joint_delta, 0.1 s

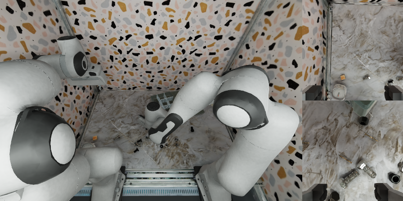R joints 41 15 11 -148 -6 163 135, 265 57 97, 0 3 -100, -53 -85 -2, 60. L joints 5 -27 8 -141 4 114 54, 390 406 383, -1 0 -100, 3 -100 0, 78. Camera -131 68 894, 65 -1 -76, 0 -100 1

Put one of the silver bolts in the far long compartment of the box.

R579543513571446457532501
